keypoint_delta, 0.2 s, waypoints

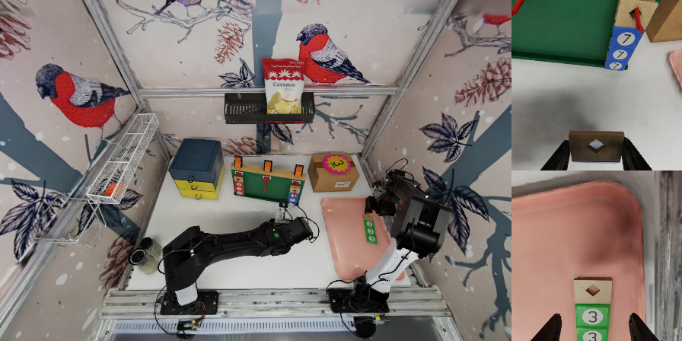R 526 845 455, 2 100 8, 98 0 -18, 60. L 101 758 370, 14 66 73, 99 -7 -13, 41. Camera 899, -1 77 64, 100 1 0

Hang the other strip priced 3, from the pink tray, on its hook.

R499501499497499502505499499 L474483512518434533530438541
